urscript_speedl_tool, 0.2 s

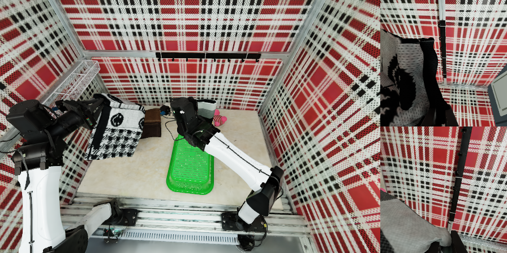R 2 435 487, 11 17 98, -7 -98 18, 9. L -324 365 399, 44 11 89, 3 -99 10, 9. Camera 862, 0 79 62, 100 0 0

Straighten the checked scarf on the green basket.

speedl(in_tool([-0.080, -0.049, -0.043, 0.12, 0.00, 0.14]), a=5) # right
rq_move(255) # right
speedl(in_tool([0.000, 0.000, 0.000, 0.00, 0.00, 0.00]), a=5) # left
rq_move(255) # left
